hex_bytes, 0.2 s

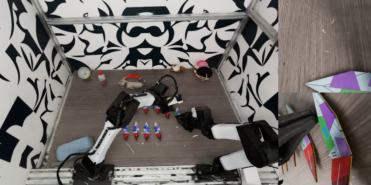R 226 843 431, -57 63 53, 45 78 -43, 34. L 209 869 512, 73 69 -1, 3 -5 -100, 2. Camera 882, -1 80 60, 100 1 0

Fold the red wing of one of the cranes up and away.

7F8811803800800800A378358027D27EB7F27F2FBB
